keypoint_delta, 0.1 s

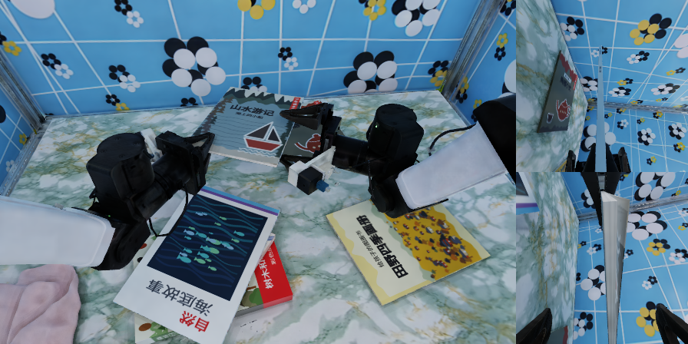R 40 398 426, -91 2 40, 6 -98 17, 93. L -102 385 411, 47 13 87, 5 -99 12, 6. Camera 542, -2 76 65, 100 3 0

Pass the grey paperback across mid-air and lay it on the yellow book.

R491505510502495504503505505 L500498501500502499501491501
